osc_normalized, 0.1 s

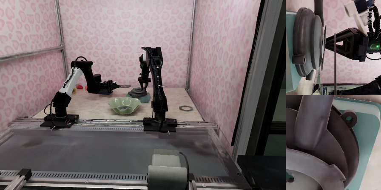R 398 -175 94, 1 8 -100, 0 -100 -8, 19. L 415 25 107, 2 -100 2, 2 2 100, 2. Camera -998 -292 536, 94 8 -33, 9 -100 0

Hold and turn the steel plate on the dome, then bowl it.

[0.021, 0.004, 0.016, -0.003, 0.005, 0.000, 0.84, 0.000, 0.000, 0.000, 0.000, 0.000, 0.000, 1.00]
